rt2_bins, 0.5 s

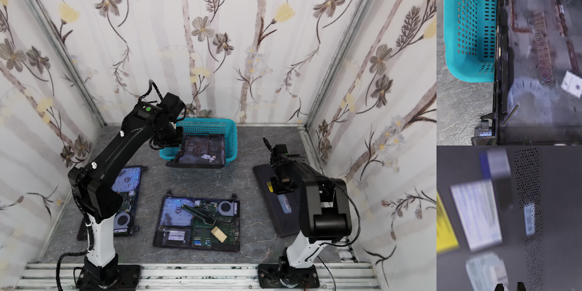R 301 -352 68, 7 -32 -95, 6 -94 32, 10. L 406 101 249, 36 -7 -93, -1 -100 7, 22. Camera -131 -60 885, 64 -1 -77, 0 -100 1

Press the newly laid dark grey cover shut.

0 132 109 115 166 136 120 255 128 128 128 128 128 128 197
